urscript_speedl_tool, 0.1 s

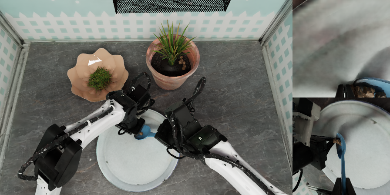R 39 779 202, -46 85 24, 74 52 -43, 4. L -63 898 258, 7 100 -6, 87 -9 -49, 0. Camera 916, -1 91 40, 100 1 0

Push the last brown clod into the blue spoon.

speedl(in_tool([0.000, 0.000, 0.000, 0.00, 0.00, 0.00]), a=5) # right
rq_move(255) # right
speedl(in_tool([0.007, 0.009, -0.036, -0.01, 0.02, 0.02]), a=5) # left
rq_move(255) # left
